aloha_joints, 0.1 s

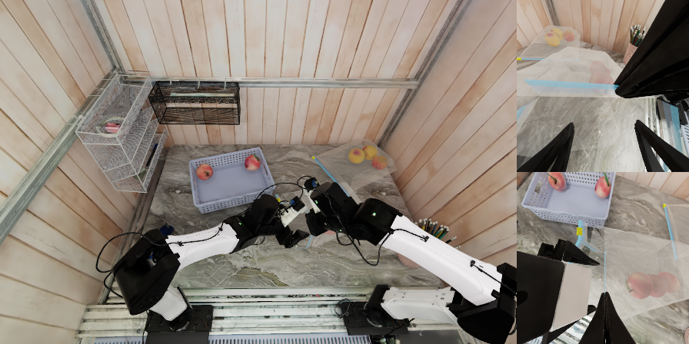R joints 49 70 69 -55 15 19, 234 -104 236, 53 24 -81, 41 -91 1, 1. L joints -51 89 50 8 20 3, 236 -75 172, 25 -84 -47, -93 -35 13, 81. Camera -117 72 882, 63 -2 -77, -2 -100 1
[-0.886, 1.549, 0.880, 0.134, 0.343, 0.056, 0.87, 0.854, 1.222, 1.201, -0.965, 0.259, 0.340, 0.01]

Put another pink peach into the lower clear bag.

[-0.837, 1.404, 0.857, -0.063, 0.406, 0.102, 0.88, 0.854, 1.221, 1.200, -0.969, 0.258, 0.336, 0.00]
